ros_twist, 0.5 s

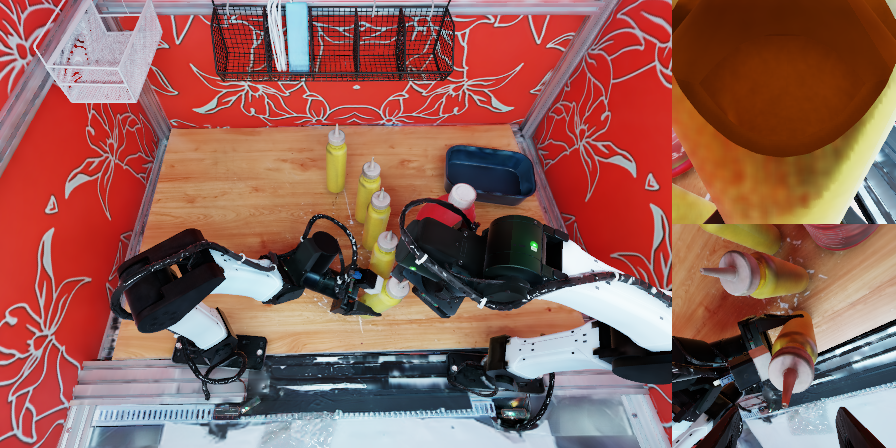R 85 -75 276, 26 29 -92, -46 -80 -38, 61. L 110 -36 100, -17 -92 -36, -98 20 -5, 49. Camera -165 44 871, 51 3 -86, 8 -100 1

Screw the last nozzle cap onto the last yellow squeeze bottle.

right_twist: {linear: {x: -0.011, y: -0.035, z: 0.059}, angular: {x: 0.30, y: -0.23, z: 0.53}}
right_gripper: {position: 0.063}
left_twist: {linear: {x: -0.001, y: -0.056, z: 0.004}, angular: {x: -0.39, y: 0.10, z: 0.02}}
left_gripper: {position: 0.045}
